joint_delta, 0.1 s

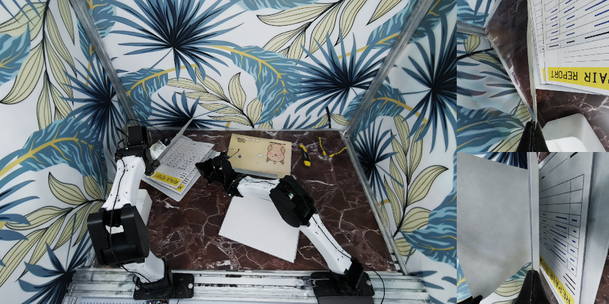R joints 48 146 106 23 -2 86, 462 216 82, 60 73 -31, -17 -26 -95, 1. L joints 9 92 79 -44 -10 53, 405 400 191, 50 25 -83, -51 -68 -52, 2. Camera -105 79 896, 62 0 -79, -1 -100 -1

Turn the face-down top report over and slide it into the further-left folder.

R507560589396512494499 L500500500500500500498
